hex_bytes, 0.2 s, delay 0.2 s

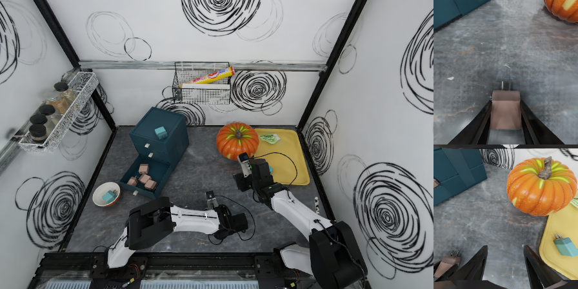R 111 755 457, -35 65 68, 89 1 45, 60. L -15 862 342, -19 68 71, 96 -4 29, 41. Camera 887, 1 77 64, 100 -1 0

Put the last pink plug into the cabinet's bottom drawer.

80080080080080080056893879F7737528157D6FFF
